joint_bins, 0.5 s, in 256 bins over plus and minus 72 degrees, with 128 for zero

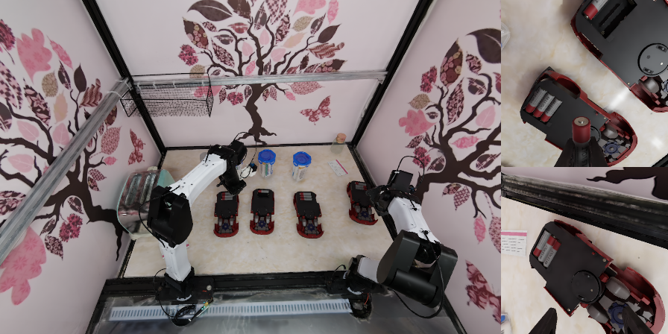R joints -30 69 44 -30 -1 45, 271 -457 131, 50 -28 -82, -85 -33 -40, 55. L joints -28 106 95 -71 3 24, 324 114 160, 10 -10 -99, -80 -59 -2, 13. Camera -150 49 860, 65 0 -76, -3 -100 -3

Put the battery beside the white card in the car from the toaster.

128 128 128 128 128 128 153 118 168 172 122 132 169 0
